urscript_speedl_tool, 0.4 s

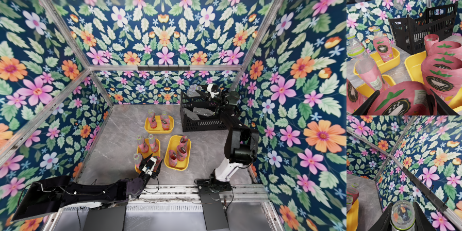R 149 393 525, -89 -19 42, 45 -55 70, 28. L -102 642 200, 43 16 89, 87 20 -45, 62. Camera 803, 0 78 63, 100 0 0

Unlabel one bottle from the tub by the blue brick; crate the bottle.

speedl(in_tool([-0.001, 0.000, -0.001, 0.01, 0.00, -0.01]), a=5) # right
rq_move(255) # right
speedl(in_tool([-0.037, 0.009, 0.003, -0.01, -0.03, 0.04]), a=5) # left
rq_move(95) # left
